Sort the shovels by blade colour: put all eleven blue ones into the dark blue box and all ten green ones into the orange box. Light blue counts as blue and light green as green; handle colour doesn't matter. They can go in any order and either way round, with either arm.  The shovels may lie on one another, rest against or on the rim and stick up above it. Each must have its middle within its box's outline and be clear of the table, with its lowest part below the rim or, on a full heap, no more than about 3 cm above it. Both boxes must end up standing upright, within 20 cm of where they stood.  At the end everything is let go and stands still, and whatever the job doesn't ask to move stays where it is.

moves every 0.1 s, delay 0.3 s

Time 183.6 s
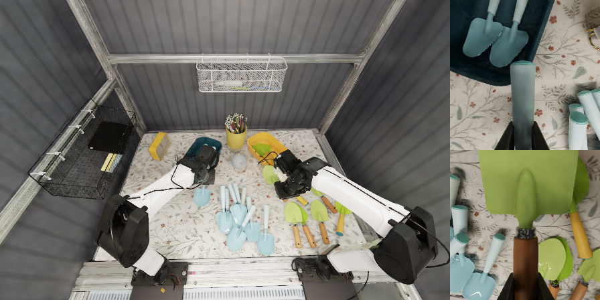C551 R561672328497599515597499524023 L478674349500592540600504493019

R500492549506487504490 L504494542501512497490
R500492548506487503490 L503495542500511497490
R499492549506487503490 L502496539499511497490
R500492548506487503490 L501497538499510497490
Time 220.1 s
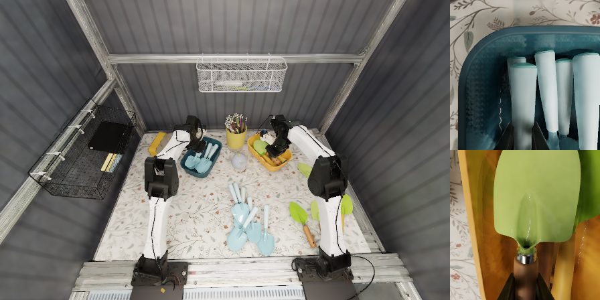C551 R562683385491598517583498555022 L466688401513593535593501463020

R497515501 L506504504503501497490
R497513501 L506504503503501497490
R497510500 L507502502502501497490
R498509499 L508500501501501497490
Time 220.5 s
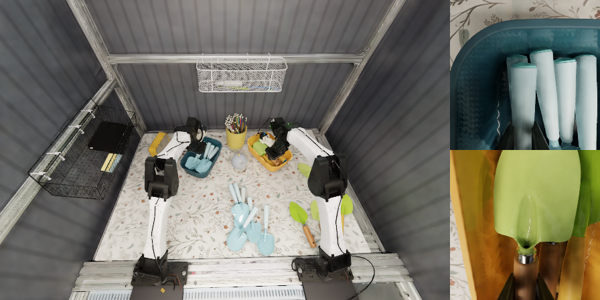C551 R562687385491598516583498556022 L466691401513593535593501463020

R498508498 L508500499
R498508498 L508500499
R498508498 L508500499
R498507498 L508500499
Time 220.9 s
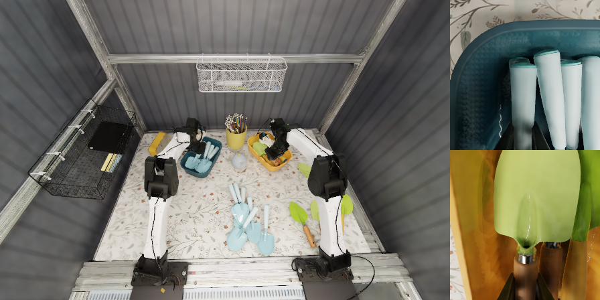C551 R562688385491598517583498556022 L465692402513592536593502463020

R499507498 L506500499
R499505498 L504500499
R500504498 L503500499
R501502498 L503499499
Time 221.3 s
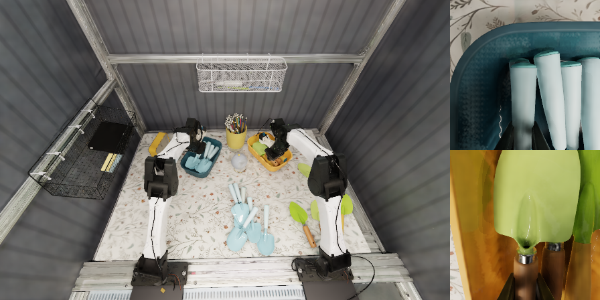C551 R561689385489598517583500556022 L466692402514592537593501463020

R501501499 L503499499
L503499499
L502500499
hold
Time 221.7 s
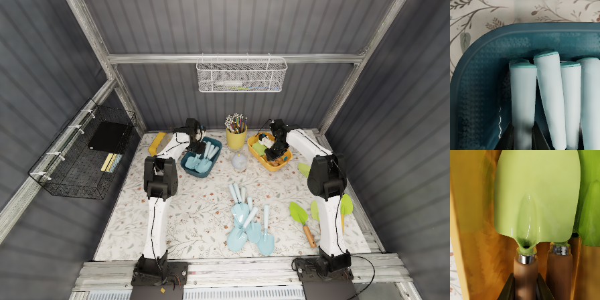C551 R561690385488598516583501556022 L466692402515592537593500463020

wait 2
R501500500500500500514 L501500499500501501514
R501499500500500500513 L501500499500501501513
R501499500500500500512 L501500499500501501511
L498497502
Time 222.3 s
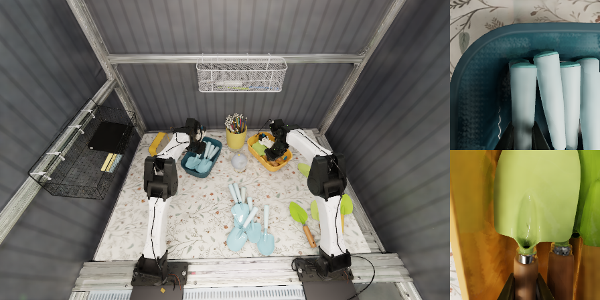C551 R561690385488598516583501556023 L466692402515592537593499463020

L494497503
L493497504
R499485500 L494479504
R499470500 L496462503
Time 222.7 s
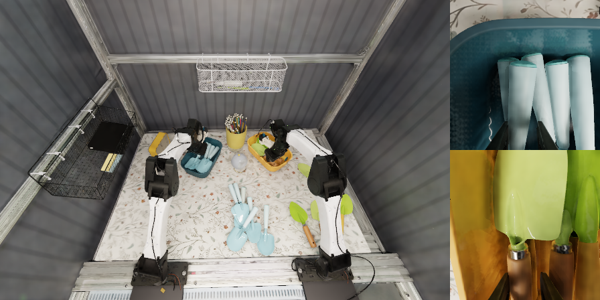C551 R561690385488598515583501556034 L468692401517592535592498461031

R501458495501501500500 L501451496
R502453488 L505452487
R506462474499502499500 L509467470498501502500
R508460467501503500500 L515471464
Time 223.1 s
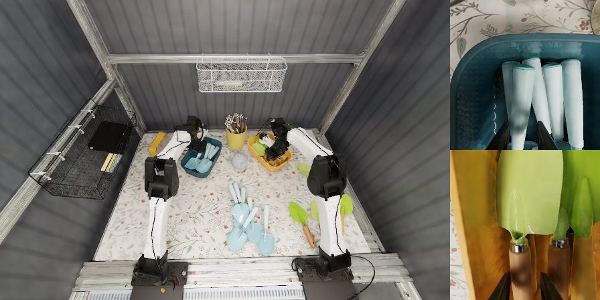C551 R561688385489598514583501556034 L468688401517592536592498461031

R509462463503505500500 L520479460501501501500
R509467463505506500500 L521486463502501500500
R509476467506506501500 L520492467503501500500
R509483470506507501500 L519494471504500500500
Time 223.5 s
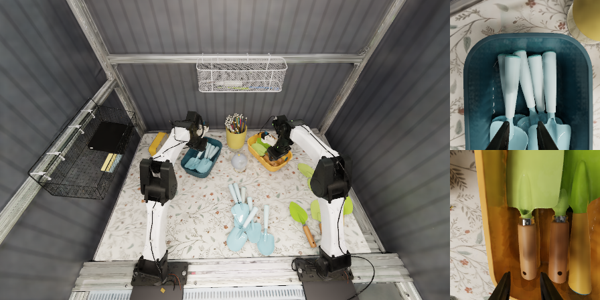C551 R563680378490599511583503556034 L471676393517592534591498460031

R508485472506507501500 L519493472505500500500
R509485473507507501500 L520491472506500500500
R509484473507508501500 L521490472506500500500
R509484472507508501500 L520491472506500500500
